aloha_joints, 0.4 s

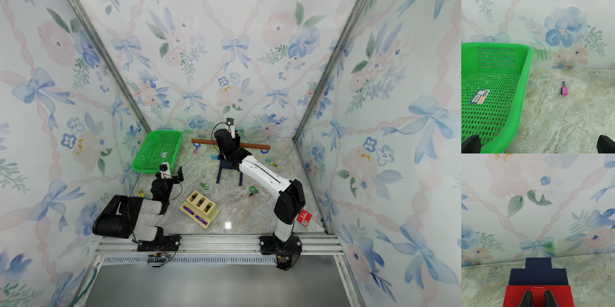R joints 43 101 97 -15 48 15, 453 -57 355, 96 -11 -24, -11 -99 0, 10. L joints -5 84 12 66 -7 -1, 368 289 145, 99 2 -11, 3 -100 2, 93. Camera -121 -56 898, 63 0 -78, 0 -100 0
[-0.094, 1.472, 0.212, 1.151, -0.121, -0.024, 1.00, 0.753, 1.769, 1.686, -0.262, 0.834, 0.265, 0.11]

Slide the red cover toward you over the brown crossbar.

[-0.094, 1.472, 0.212, 1.151, -0.121, -0.024, 1.00, 0.804, 1.718, 1.620, -0.271, 0.884, 0.290, 0.05]
